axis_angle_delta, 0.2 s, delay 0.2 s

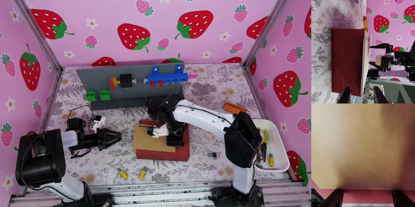R 232 -78 92, -3 -21 -98, 99 -14 0, 70. L 252 180 91, 18 -97 -18, 3 -18 98, 30. Camera -90 42 874, 55 -4 -84, -5 -100 1

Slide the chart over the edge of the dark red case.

right position: 0.4 2.8 0.0; rotation: 0.89 -0.31 -0.34 2.3; gripper: 7.0
left rotation: -0.98 0.13 -0.13 0.1; gripper: 3.0
